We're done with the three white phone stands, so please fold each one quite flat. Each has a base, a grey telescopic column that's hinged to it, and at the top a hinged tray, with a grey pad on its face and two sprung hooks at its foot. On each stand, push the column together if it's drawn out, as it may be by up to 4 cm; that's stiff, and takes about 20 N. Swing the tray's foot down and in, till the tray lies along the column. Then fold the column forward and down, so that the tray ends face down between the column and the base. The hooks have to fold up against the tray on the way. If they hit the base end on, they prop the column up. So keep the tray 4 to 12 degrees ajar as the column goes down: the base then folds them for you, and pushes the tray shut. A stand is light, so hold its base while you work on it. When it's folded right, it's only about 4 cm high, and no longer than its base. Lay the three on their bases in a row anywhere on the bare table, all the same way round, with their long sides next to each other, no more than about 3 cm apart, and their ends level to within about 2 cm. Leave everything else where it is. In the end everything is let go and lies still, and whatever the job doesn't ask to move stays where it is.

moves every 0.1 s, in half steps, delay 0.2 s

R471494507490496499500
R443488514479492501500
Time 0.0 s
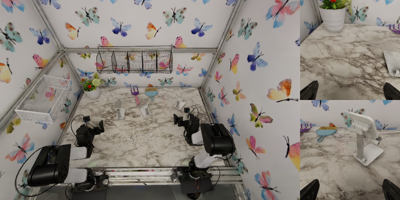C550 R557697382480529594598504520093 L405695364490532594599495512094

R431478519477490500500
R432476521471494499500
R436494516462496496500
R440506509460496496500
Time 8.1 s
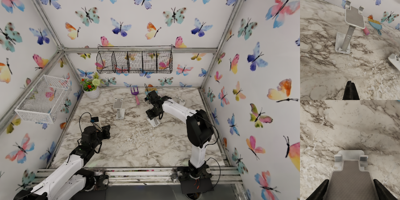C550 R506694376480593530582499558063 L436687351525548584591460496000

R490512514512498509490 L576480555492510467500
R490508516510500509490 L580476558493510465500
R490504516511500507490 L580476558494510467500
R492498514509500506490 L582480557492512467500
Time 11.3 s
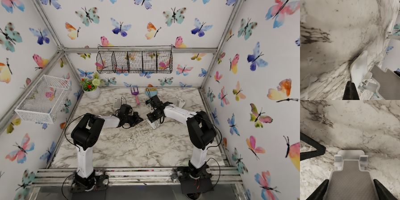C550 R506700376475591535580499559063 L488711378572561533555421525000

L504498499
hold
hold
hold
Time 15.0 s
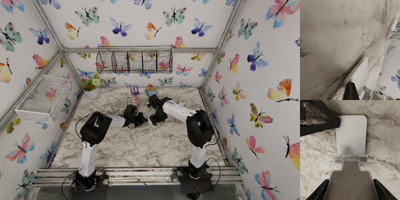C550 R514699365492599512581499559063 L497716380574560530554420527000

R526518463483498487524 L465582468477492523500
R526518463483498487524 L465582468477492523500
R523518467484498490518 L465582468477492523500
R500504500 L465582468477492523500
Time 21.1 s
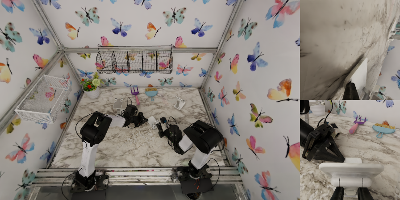C550 R514701364444529578581499558021 L497716380574560530554420527000

R486508529455502467500 L465582468477492523500
R488518524453500467500 L465582468477492523500
R492520516453500467500 L465582468477492523500
R496522509453500465500 L473560476483494518500
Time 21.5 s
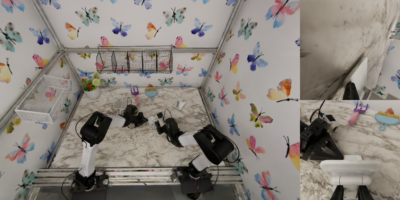C550 R512701368449548571581500558021 L497716380574560530554420527000

R497526505453500465500 L483538485489496511500
R499530504451500464500 L492516492494498507500
R502534501451500464500 L500496500500500500500
R505536495455500465500 L477478492
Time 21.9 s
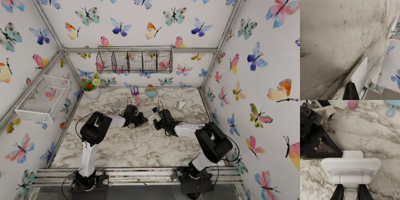C550 R510703371458570558581500558021 L497716380574560530554420527000

R509536490461500469500 L455460484
R512538487462500471500 L434444474
R514534485471500476500 L442446478
R517540482466500472500 L441440487513500506500
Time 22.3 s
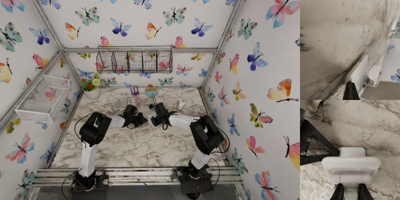C550 R508705373468584543581501558021 L495715378574560529554420527000

R518546478459500466500 L442446485520500511500
R518554478450500462500 L437456479528500518500
R521560475447500459500 L438454492539496523500
R523564475447500457500 L439458503547494527500
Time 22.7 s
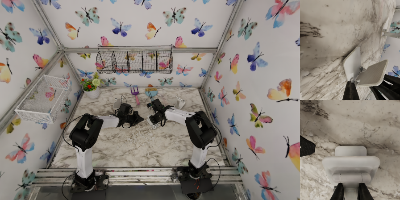C550 R507707375476592531581502558021 L488707376574559532555420523000

R523566475445500457500 L442460509552494528500
R524570473445500457500 L442456516554492529500
R526572472447500457500 L440452517556490531500
R531570463457498466500 L439448519556488531500
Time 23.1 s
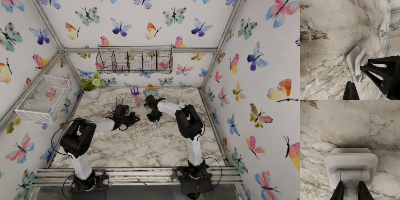C550 R506712376490599510581502558021 L481703374568560543563423509000

R534584457465498470500 L439446519556488531500
R534584457473498476500 L437448519555486533500
R534582459475498477500 L437450519555486535500
R526554472484500483500 L438452517551484534500
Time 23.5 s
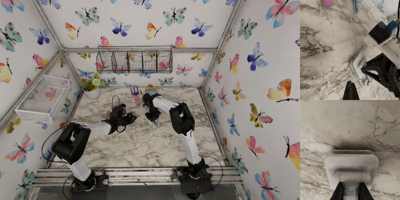C550 R506713376499600498581502558021 L475698375559556558572431494000

R517528482489500487500 L440454517548484531500
R514516487492498490500 L447458513540486527500
R514516487492500490500 L443460512542484530500
R516518488492500490500 L437460510543482532500
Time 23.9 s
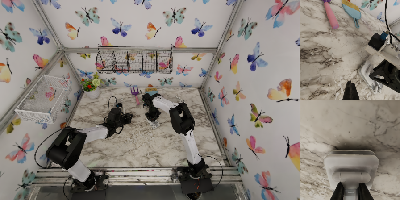C550 R506713376499600498581502558021 L469694377549551571581443484000

R514518487492500490500 L431460511547478535500
R514518487492500490500 L427458512548476538500
R514518487492500490500 L424456515548474538500
R516518488492500490500 L420456514548474538500
